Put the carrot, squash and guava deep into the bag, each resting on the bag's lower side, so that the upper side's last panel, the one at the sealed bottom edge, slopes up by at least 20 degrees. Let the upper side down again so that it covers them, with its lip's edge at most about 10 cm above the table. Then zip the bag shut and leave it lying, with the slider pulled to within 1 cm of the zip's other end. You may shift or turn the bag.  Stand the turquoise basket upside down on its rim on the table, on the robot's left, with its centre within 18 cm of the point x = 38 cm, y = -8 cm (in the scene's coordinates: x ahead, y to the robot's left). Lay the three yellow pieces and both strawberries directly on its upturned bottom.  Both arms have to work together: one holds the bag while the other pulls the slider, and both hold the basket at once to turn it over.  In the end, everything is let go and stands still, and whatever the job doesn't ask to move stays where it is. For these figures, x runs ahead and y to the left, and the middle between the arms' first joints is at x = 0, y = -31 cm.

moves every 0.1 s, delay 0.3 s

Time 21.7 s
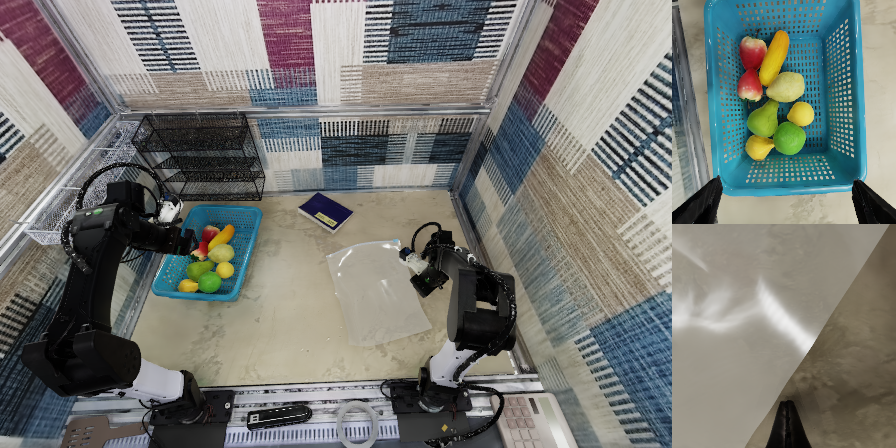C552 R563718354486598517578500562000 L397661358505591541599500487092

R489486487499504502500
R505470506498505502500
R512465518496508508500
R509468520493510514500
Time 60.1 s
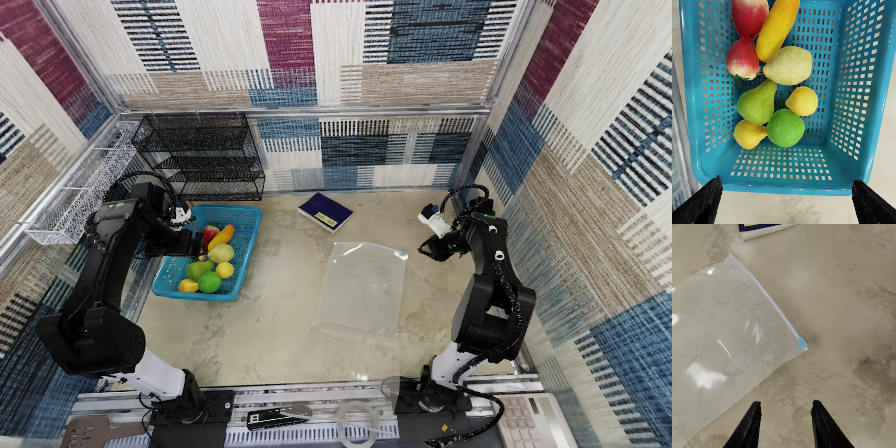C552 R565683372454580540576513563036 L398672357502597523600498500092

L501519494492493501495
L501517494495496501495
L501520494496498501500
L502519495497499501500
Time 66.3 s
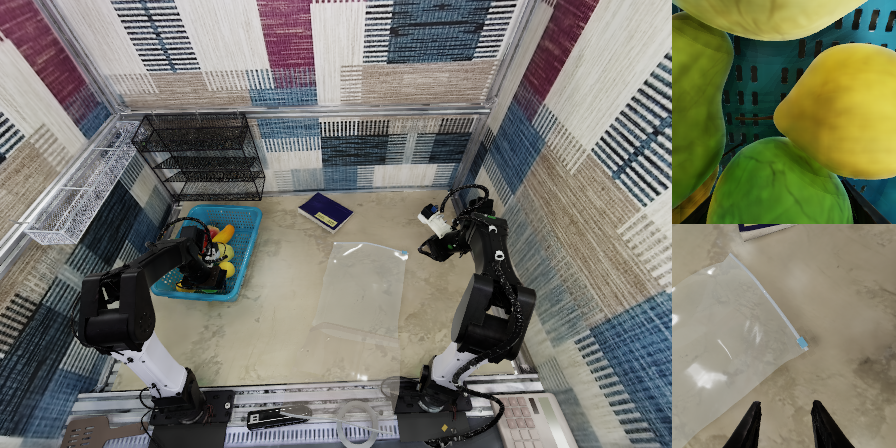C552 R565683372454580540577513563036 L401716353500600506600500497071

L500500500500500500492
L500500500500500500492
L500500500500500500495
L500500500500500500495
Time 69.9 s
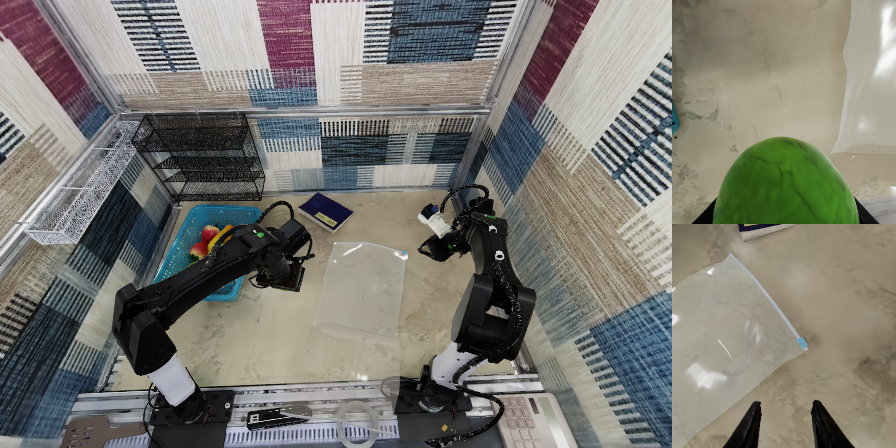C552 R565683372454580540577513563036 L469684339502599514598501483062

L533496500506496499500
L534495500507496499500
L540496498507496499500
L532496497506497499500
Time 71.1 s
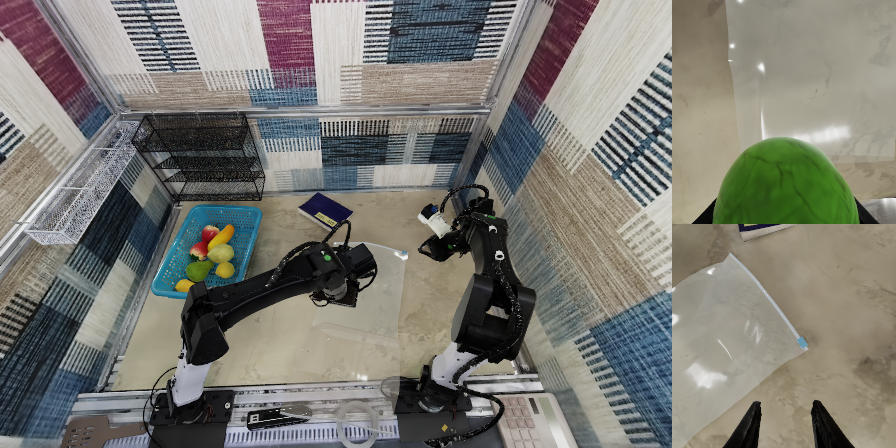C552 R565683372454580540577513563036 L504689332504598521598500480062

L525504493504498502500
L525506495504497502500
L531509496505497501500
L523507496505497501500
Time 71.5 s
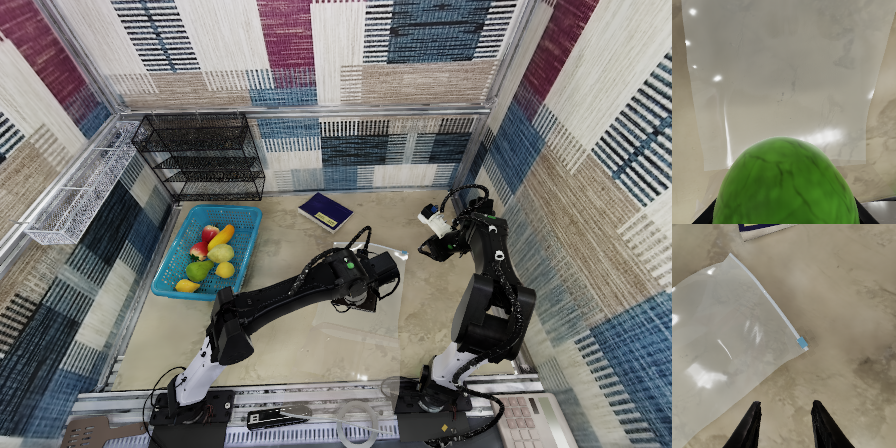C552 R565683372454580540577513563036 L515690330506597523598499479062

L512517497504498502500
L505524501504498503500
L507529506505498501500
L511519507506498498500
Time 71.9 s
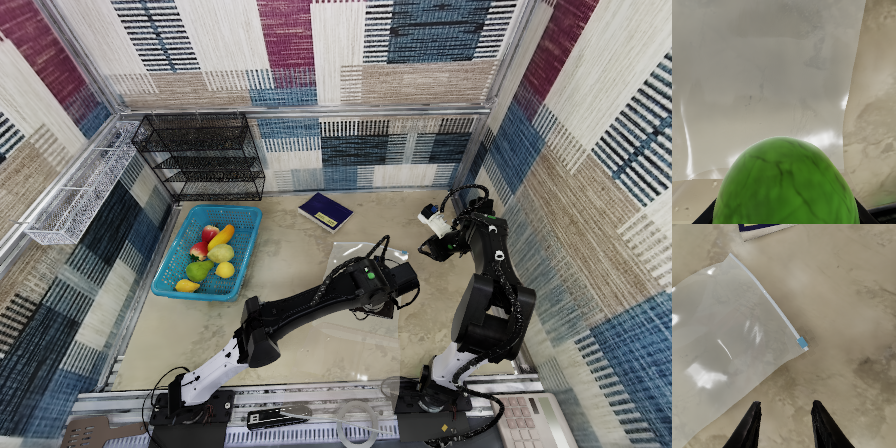C552 R565683372454580540577513563036 L526694328507597524598499479062

L511519508506498497500
L509517507506498497500
L506518507505498498500
L506512507505498497500
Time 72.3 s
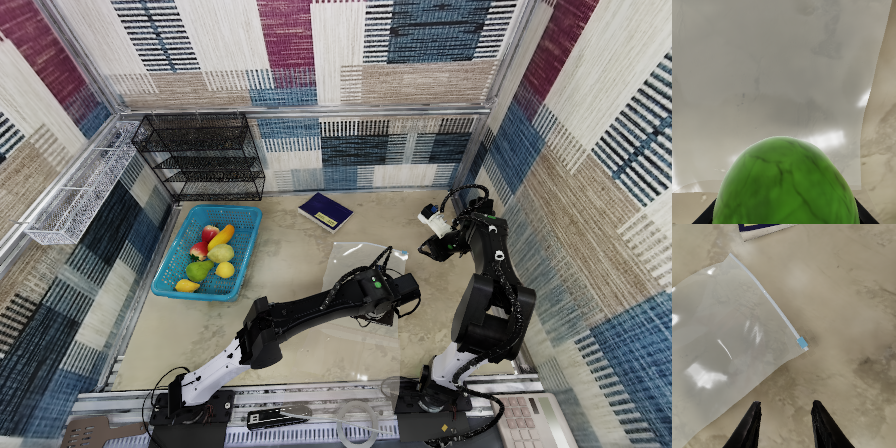C552 R565683372454580540577513563036 L526704328503597524598503478062

L507505508505498496500
L506503507505498497500
L505500507505498497500
L504500507505498497500
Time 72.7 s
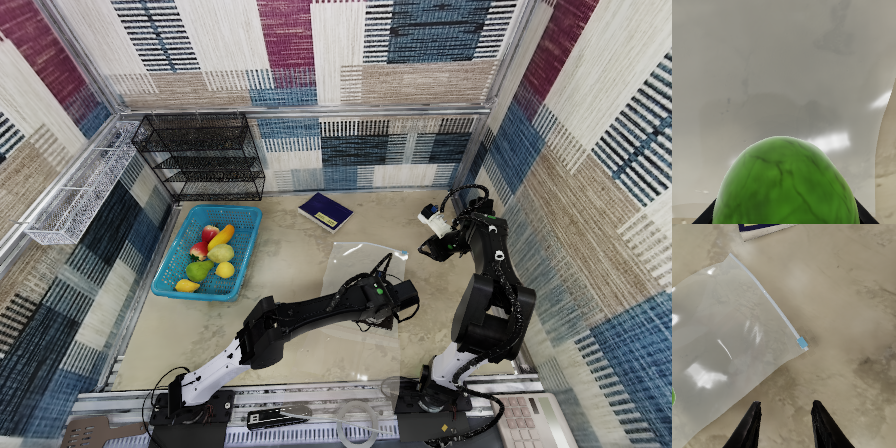C552 R565683372454580540577513563036 L527713328502597525598503478062

L502502507504498498500
L502501507504498498500
L502497507504498498500
L501496507504498499500
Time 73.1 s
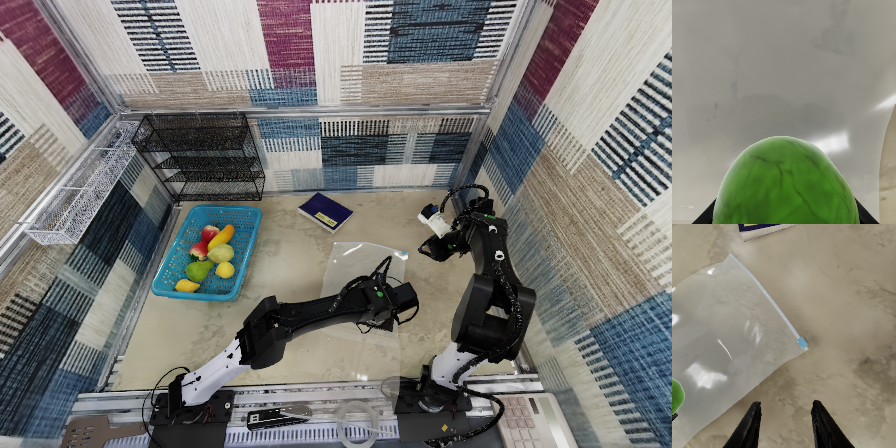C552 R565683372454580540577513563036 L528716328503597525598502478062

L501496506504498499500
L501496506504498499521
L501496506504498499521
L500496506504498499514
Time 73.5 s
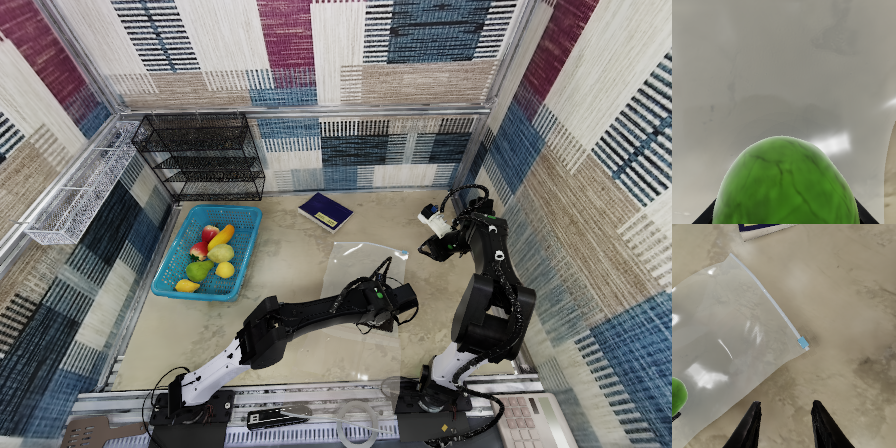C552 R565683372454580540577513563036 L528716329504597526598502478062

L500495505503498499500
L499495503
L500494502
L500494501
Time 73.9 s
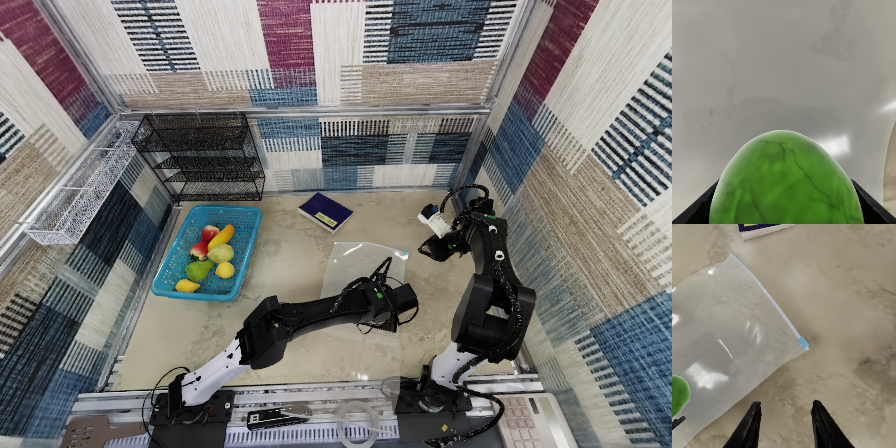C552 R565683372454580540577513563036 L528717329504596528598502479082

L501494501
L501494500
L501494500
L501494500
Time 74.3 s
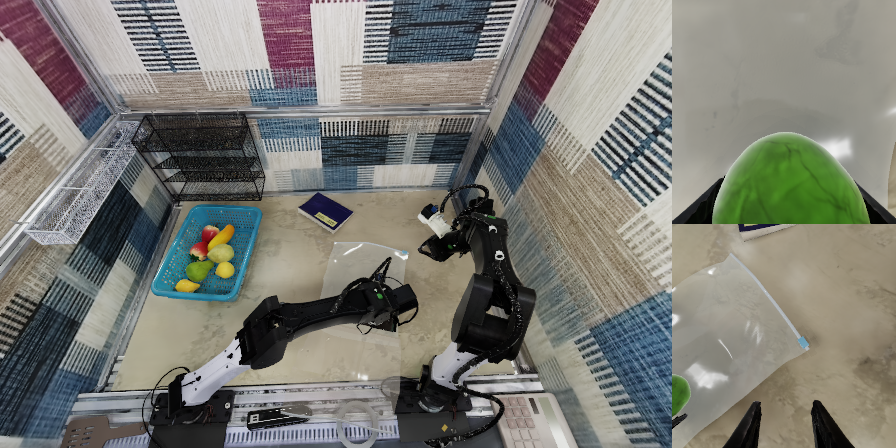C552 R565683372454580540577513563036 L528717330503596529598502480082

L501494500
L501494500
L501495500
L501496500
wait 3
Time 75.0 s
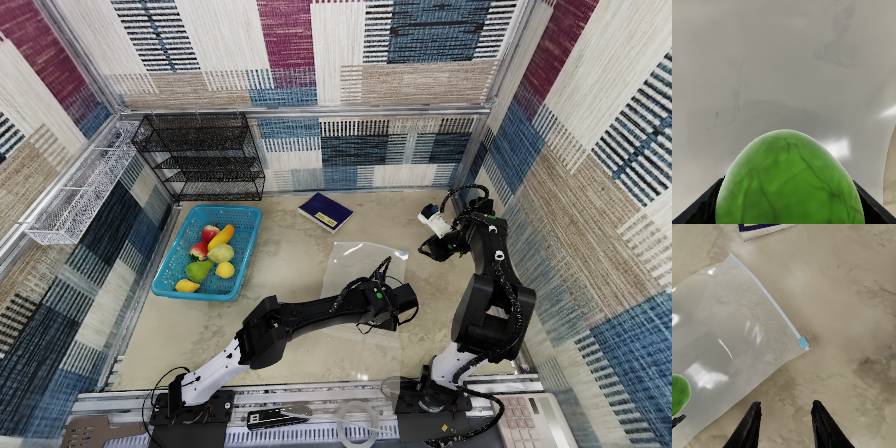C552 R565683372454580540577513563036 L528716330504596529598502480082

L494477495
L488455490
L477437490499502501500
L469430490498504502500
L460448495496505504500
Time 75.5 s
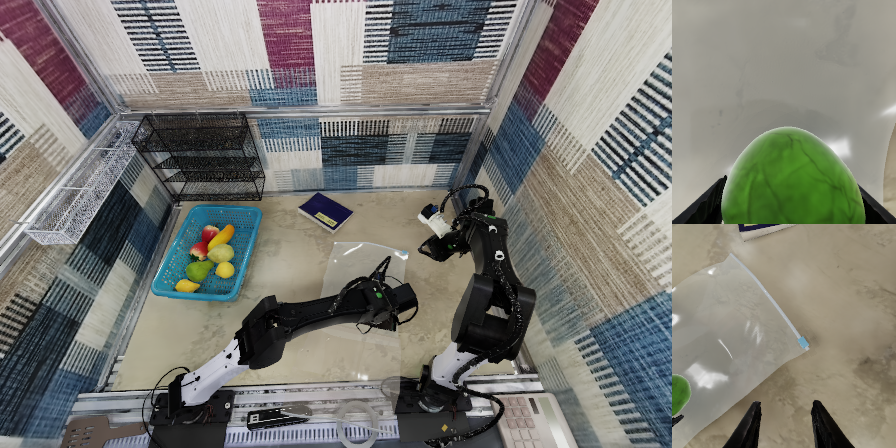C552 R565683372454580540577513563036 L527714330503596529598503480082

L454472501495506506500
L451494504494506508500
L463508505494505508500
L467509506494506507500
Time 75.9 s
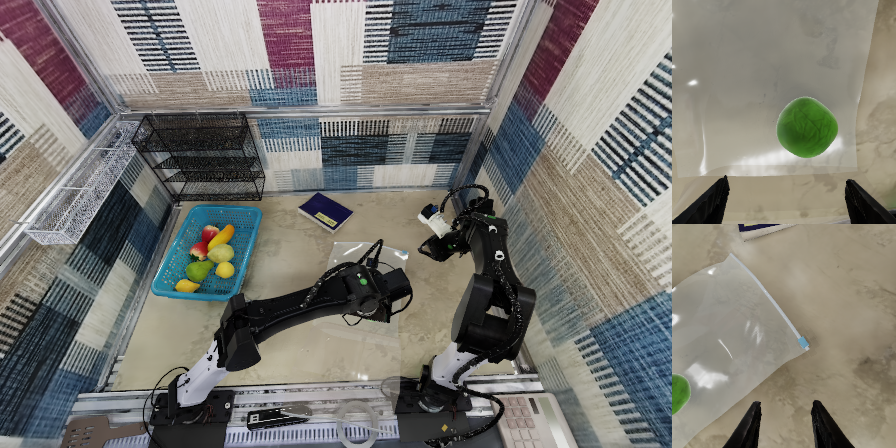C552 R565683372454580540577513563036 L518689327507595530598500478082

L468508507495507505500
L461507507495508505500
L471503507496506502500
L472502510496506501500
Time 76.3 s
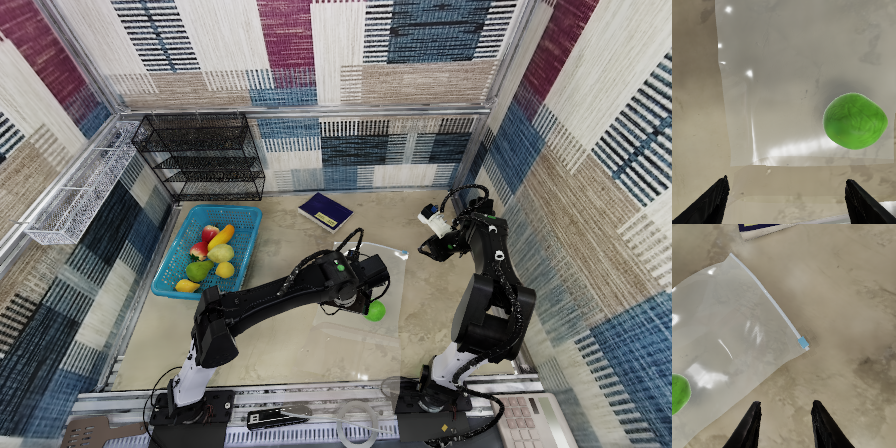C552 R565683372454580540577513563036 L506689330501597526597505477082

L471504510496507502500
L464508510495508503500
L472507508495507503500
L472506508496507502500
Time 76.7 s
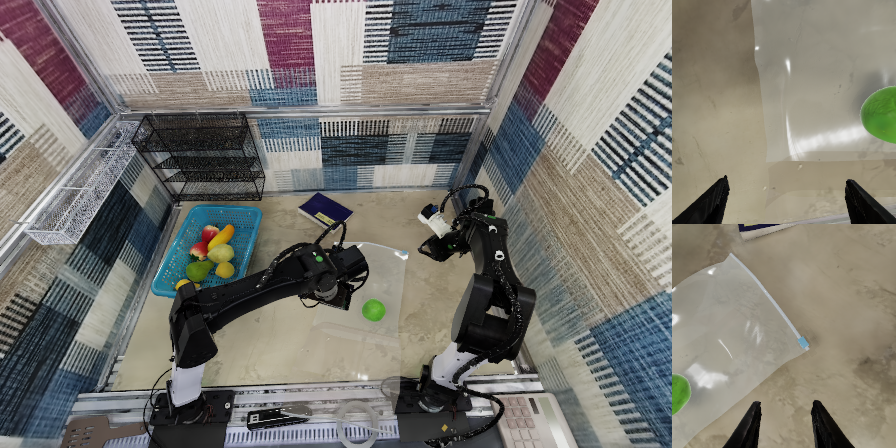C552 R565683372454580540577513563036 L492688333499597523596508473082

L471506508495507502500
L463508508494508504500
L472506508495507503500
L470506507495507503500
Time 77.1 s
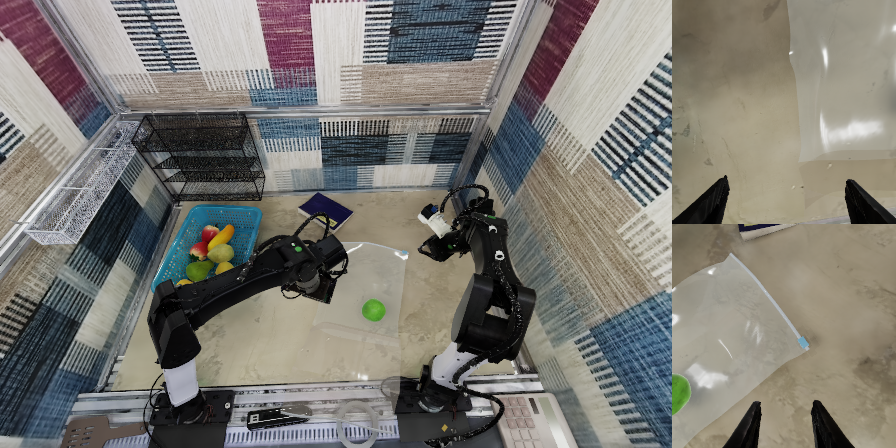C552 R565683372454580540577513563036 L481687336497598521595509470082

L467507506494508503500
L461508506494508504500
L469507506495507503500
L470507506494507503500
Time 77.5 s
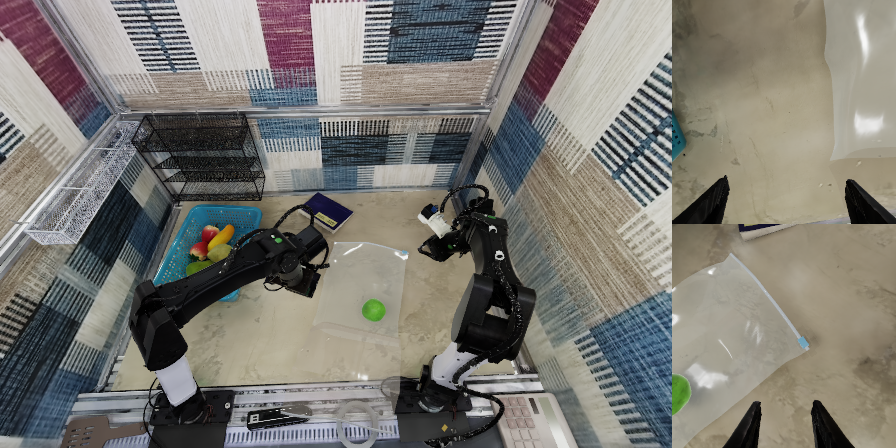C552 R565683372454580540577513563036 L472686340496598520594510468082

L468507506494508504500
L462508506493509504500
L468508504493507504500
L469507504493508503500
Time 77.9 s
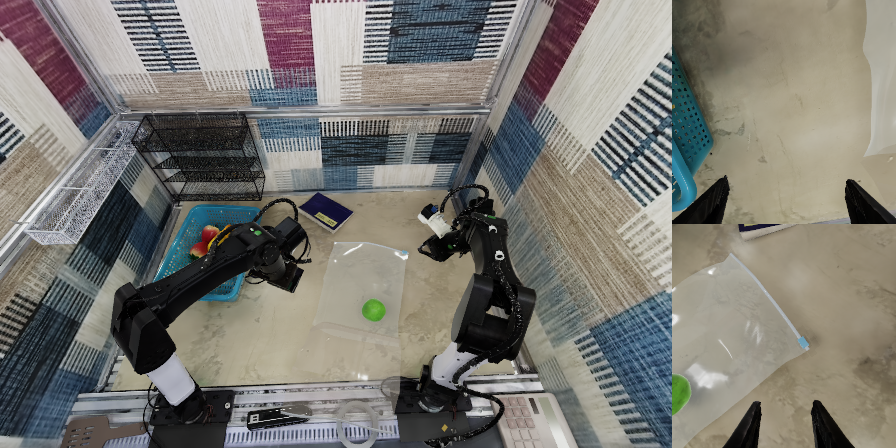C552 R565683372454580540577513563036 L460685344494598519593512466082

L468507505493508503500
L462507507493509503500
L469507504494507503500
L470507504493508503500
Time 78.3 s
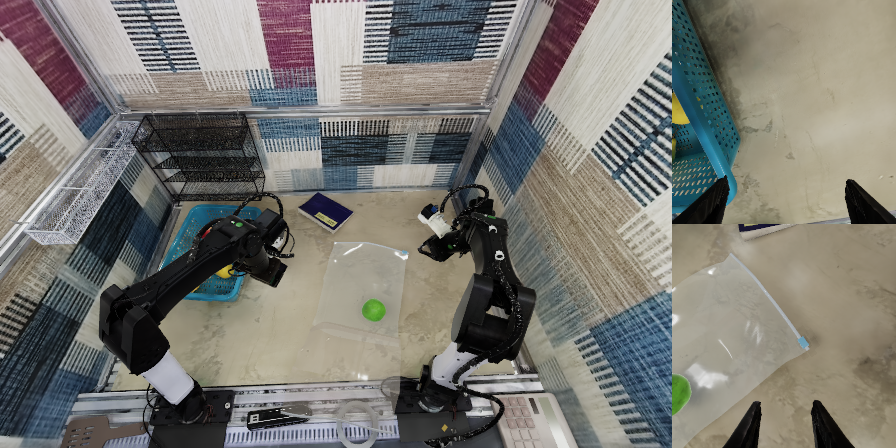C552 R565683372454580540577513563036 L449684347492598516592514463082

L469508504493509503500
L463508507493509503500
L469507506494507502500
L471506506494508502500
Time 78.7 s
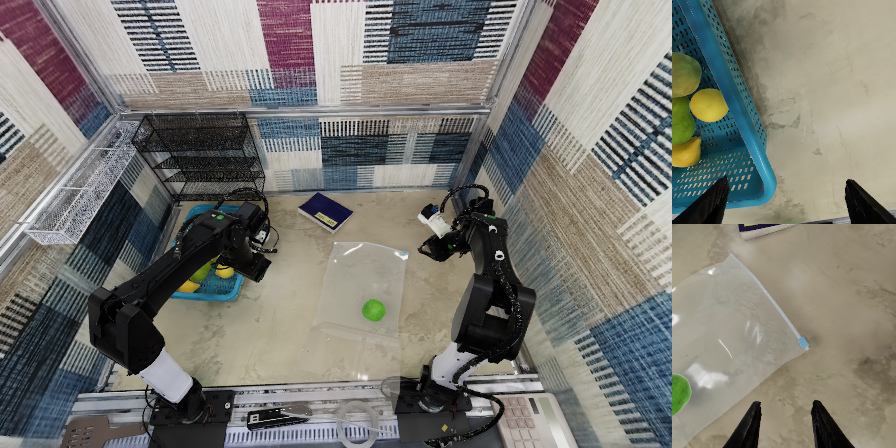C552 R565683372454580540577513563036 L436683350489598514590515459082

L470504508494509502500
L464503511494509502500
L471504511495507502500
L471506512494508502500
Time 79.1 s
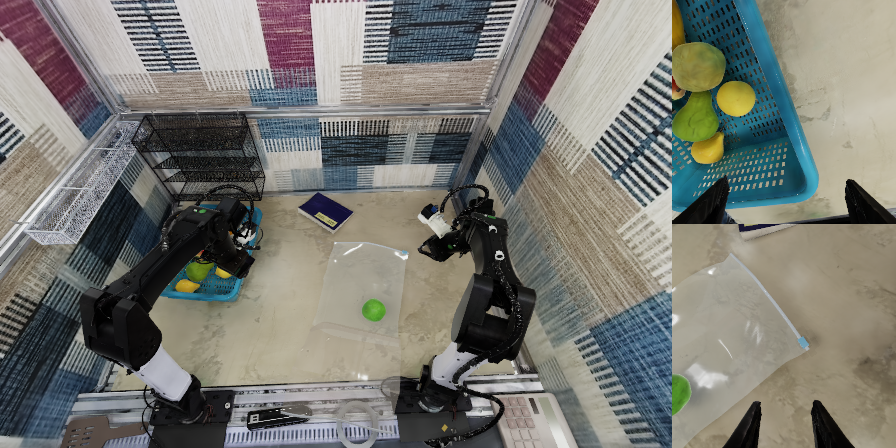C552 R565683372454580540577513563036 L425683352487599511588516455082

L469509512493508503500
L463509515492508503500
L469511512493506502500
L469512512492508502500
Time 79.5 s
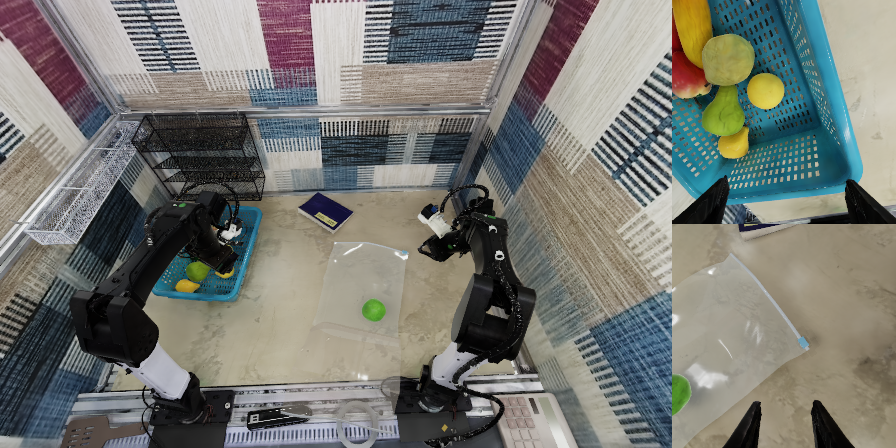C552 R565683372454580540577513563036 L414680355485598511586518453082

L468513512492508502500
L465513515492508502500
L469514513493507502500
L477520509494506501500
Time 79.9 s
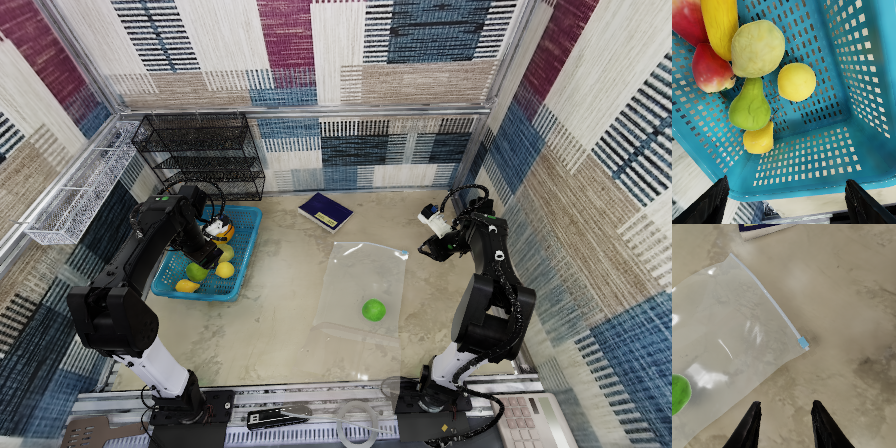C552 R565683372454580540577513563036 L402680358483598508584519450082

L485525507494506500500
L488528508495505500500
L488531508495504499500
L490532507495503499500
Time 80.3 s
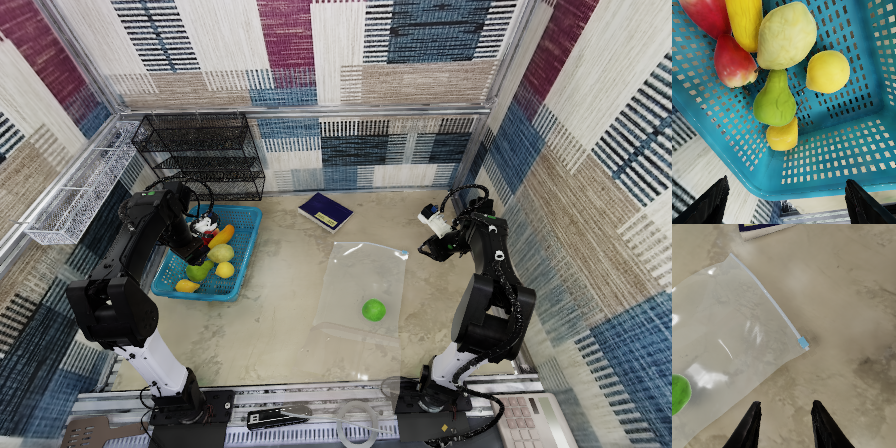C552 R565683372454580540577513563036 L394680360481598507583520447082

L492530507495502499500
L494528506496502499500
L494528506496502499500
L493528505495502499500
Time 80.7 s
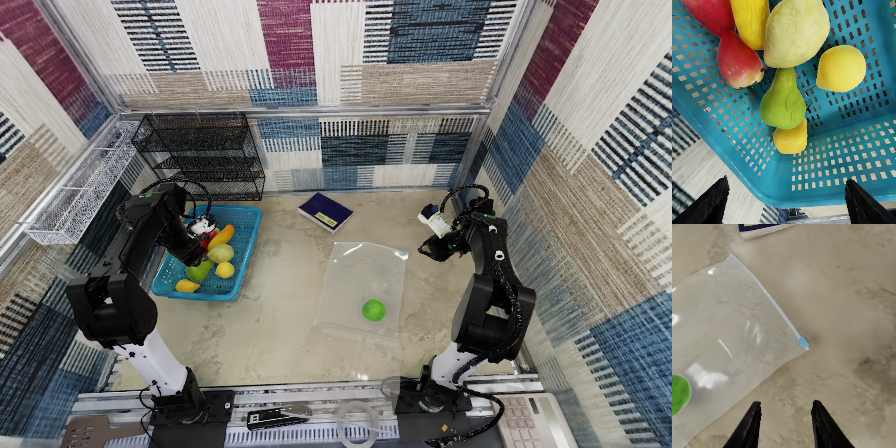C552 R565683372454580540577513563036 L390683362481598507582520446082

L493526505495502499500
L495525504495502499500
L497523503495502498500
L499522502495502498500
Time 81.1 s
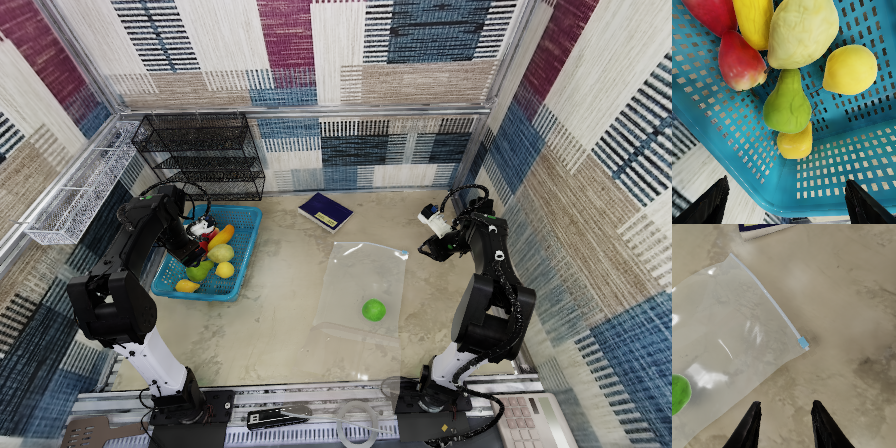C552 R565683372454580540577513563036 L388685363480598507581520446082

L499521502495501498500
L500521502495501498500
L500521501495501498500
L500518501496501498500
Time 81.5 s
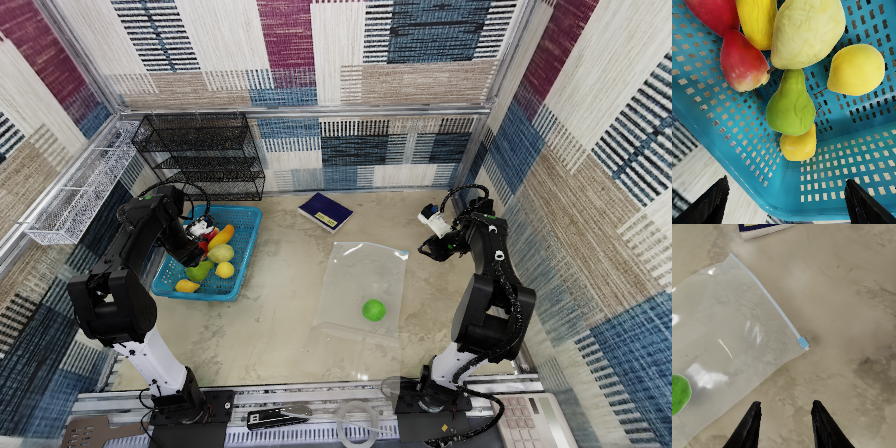C552 R565683372454580540577513563036 L387686363480598507581521445082

L501511500
L501503501
hold
hold
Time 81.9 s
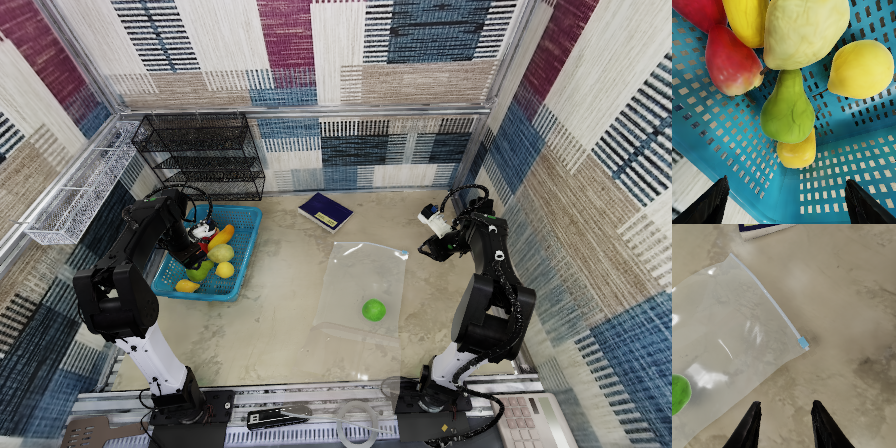C552 R565683372454580540577513563036 L387691363481598503581517444082

hold
hold
hold
L496514500503503505506
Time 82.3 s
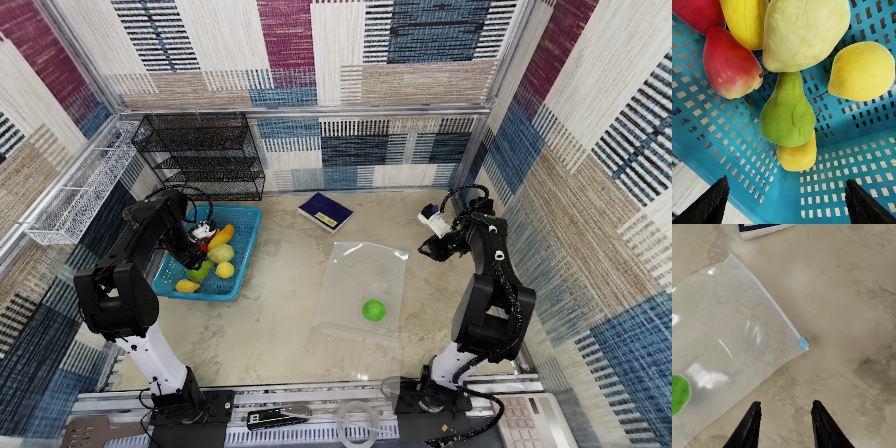C552 R565683372454580540577513563036 L387691363481598503581517444082

L492528500506505509506
L492528500507506509500
L489520510512506511500
L488512520516506511500
L488511520516505511500
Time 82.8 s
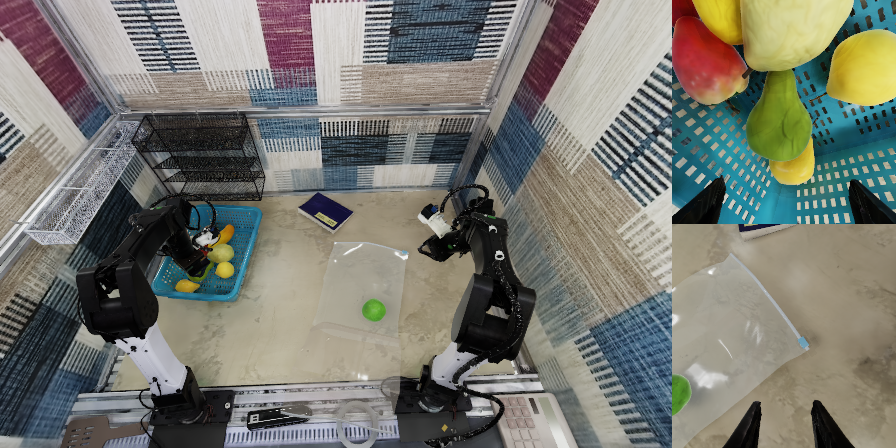C552 R565683372454580540577513563036 L387703359480598499579516441087

L491504517512504508500
L492502517510502506500
L493500516509501505500
L494504512507501504500
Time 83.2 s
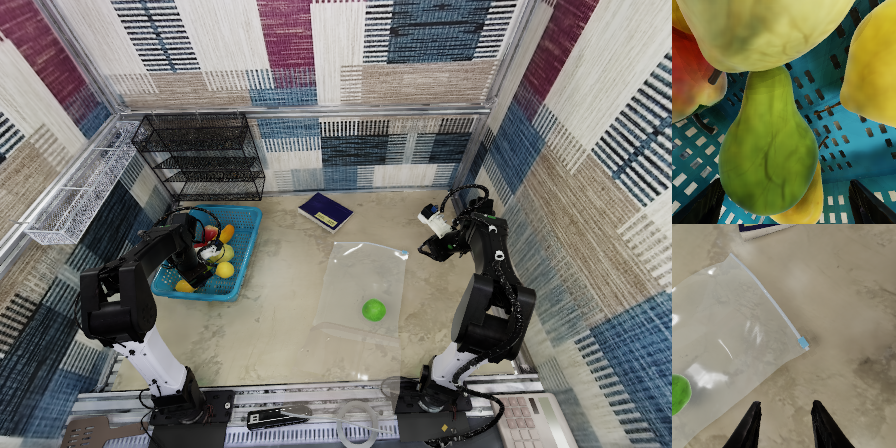C552 R565683372454580540577513563036 L384711360473596508575526438087

L496506508504501503500
L496505508503501503500
L496506507503500503500
L496509505502500503500
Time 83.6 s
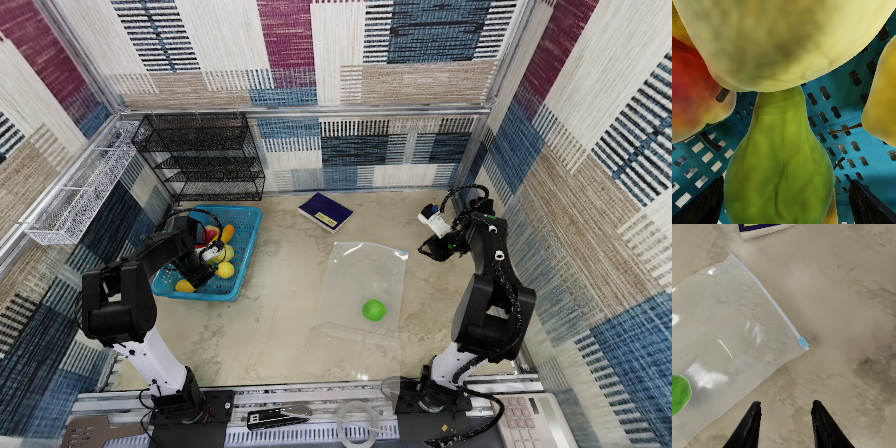C552 R565683372454580540577513563036 L383713363472595514573530439087

L495510503
L495509504
L495505504
L495503503
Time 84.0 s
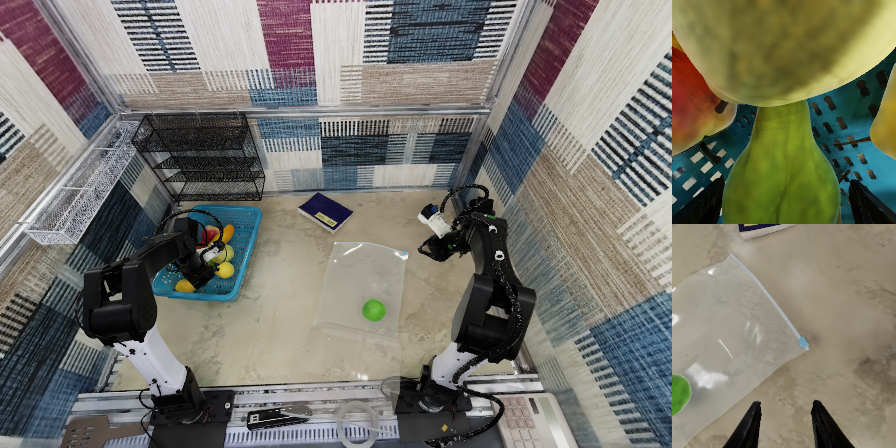C552 R565683372454580540577513563036 L383715364472595515573532439087

L496501502
L496501501
L496501501
L496501501
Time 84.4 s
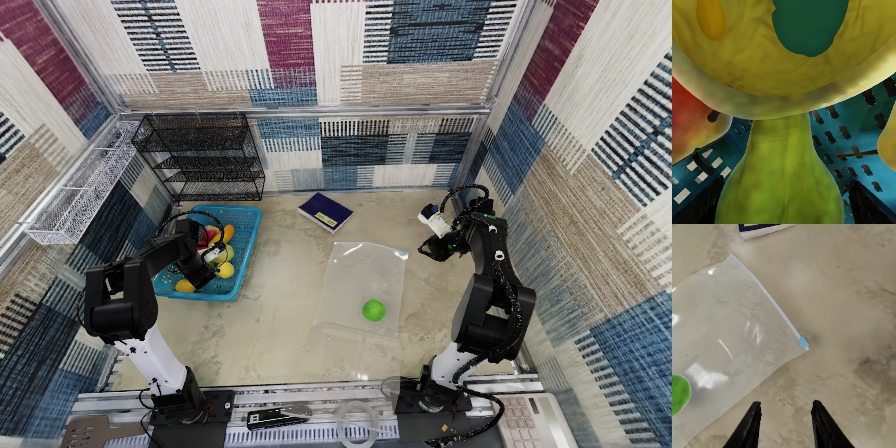C552 R565683372454580540577513563036 L383716364471594516572532439087

L496501501
L497501500
L498501499
hold
hold
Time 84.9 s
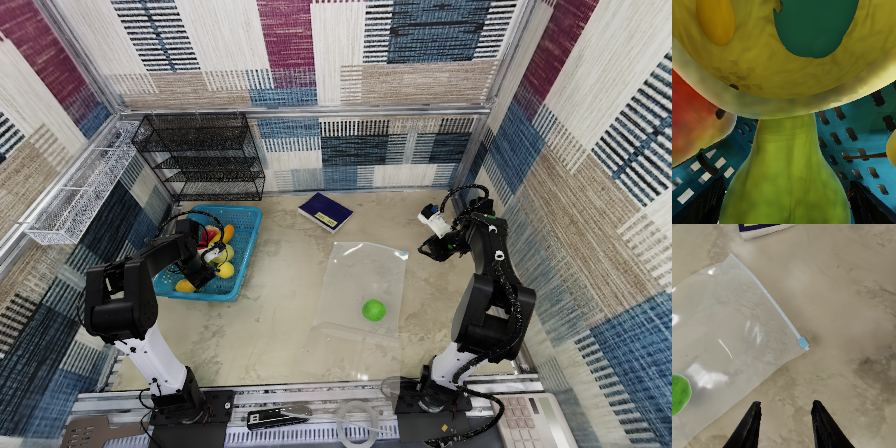C552 R565683372454580540577513563036 L382716365470594516572534439087

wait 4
L499501499499499500495
L499501499499499500495
L499501499499500500492
L500501499499500500492
L500501499499500500492
L500501499499500500492
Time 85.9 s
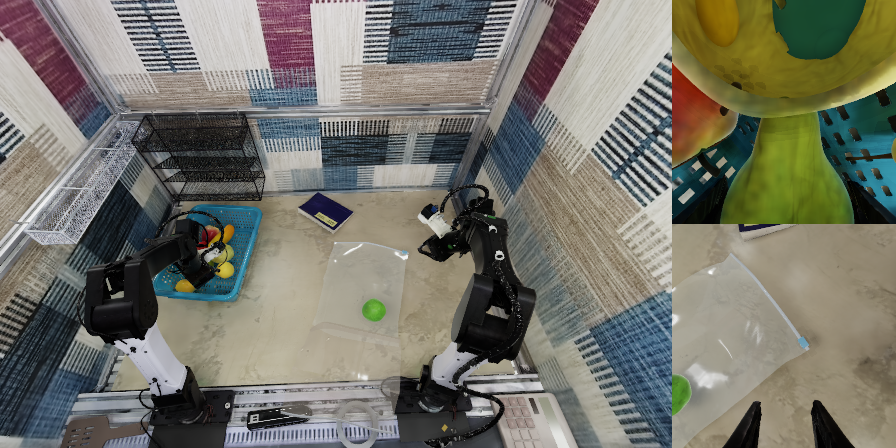C552 R565683372454580540577513563036 L382716365469594517572534439083

L501501499499500500492
L500501499499500500492
L500500499499500500492
L500500499499500500492
